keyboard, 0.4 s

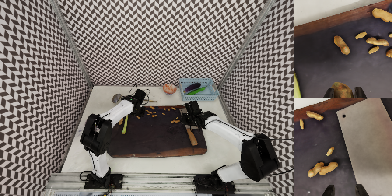R 259 762 439, -6 87 49, 98 15 -15, 28. L -49 762 491, 10 93 35, 97 -2 -24, 24. Camera 865, 1 77 63, 100 -1 0

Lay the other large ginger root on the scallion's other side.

R> a13 f3 w23 k9 e7 j1 x1 L> a37 f17 s20 i1 q8 x24
